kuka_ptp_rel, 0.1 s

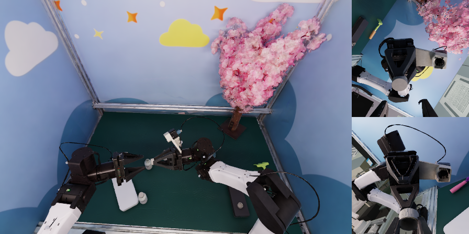R joints 40 99 56 56 -66 50, 240 72 298, -23 97 10, 74 24 -62, 21. L joints -7 51 43 -8 63 -111, 225 125 314, 32 -94 -13, 59 9 81, 41. Camera -56 -1 860, 68 0 -73, -1 -100 0

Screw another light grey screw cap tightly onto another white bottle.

R: PTP_REL {A1 0.37, A2 0.23, A3 0.33, A4 0.10, A5 0.02, A6 0.08}
R: GRIP(0.0)
L: GRIP(41.9)
